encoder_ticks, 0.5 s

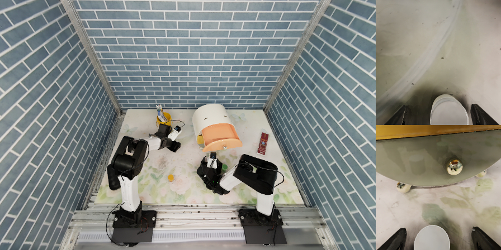R joints 58 111 32 37 57 36, 304 -93 28, 92 -12 -37, -12 -99 1, 69. L joints -16 114 63 -5 15 18, 429 127 20, 45 -40 -80, -65 -76 2, 68. Camera -128 59 881, 64 -2 -77, -1 -100 1
2704,3311,2412,2473,2697,2457,69,1863,3340,2770,1988,2214,2248,68

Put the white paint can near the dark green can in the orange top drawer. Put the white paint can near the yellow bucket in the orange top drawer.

2704,3325,2408,2500,2677,2443,70,1853,3342,2771,1994,2203,2246,69
